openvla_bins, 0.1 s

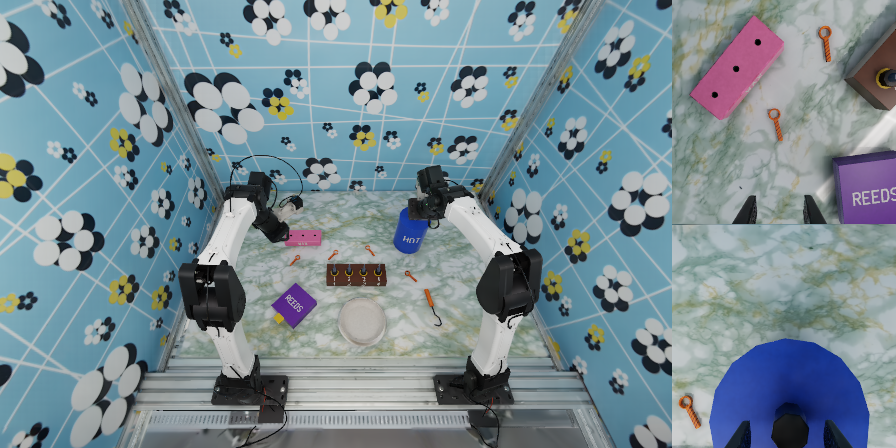R 274 -39 926, 0 10 100, 100 0 0, 41. L -166 36 865, 28 41 87, 65 59 -49, 27. Camera 884, -1 -62 -78

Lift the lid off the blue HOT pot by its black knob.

128 128 128 128 128 128 115 128 128 128 128 128 128 75
